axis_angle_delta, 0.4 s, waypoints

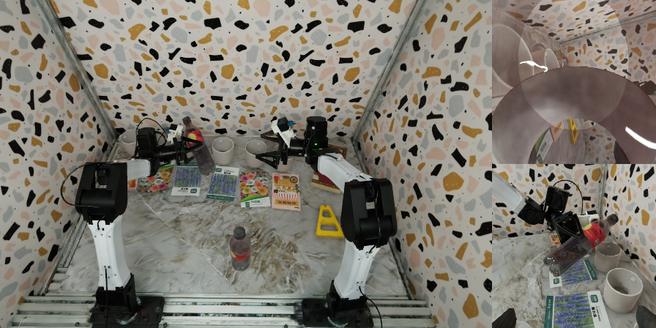R 448 -82 258, 18 97 -15, 98 -19 -1, 95. L 512 149 172, 36 -93 -11, -20 -19 96, 60. Camera -138 -24 875, 63 -1 -77, 1 -100 2

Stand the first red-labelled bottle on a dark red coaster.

right position: 0.1 0.1 0.4; rotation: 0.68 0.68 0.28 0.6; gripper: 9.5
left position: 0.5 0.4 1.4; rotation: -0.37 0.91 0.16 30.6; gripper: 3.8
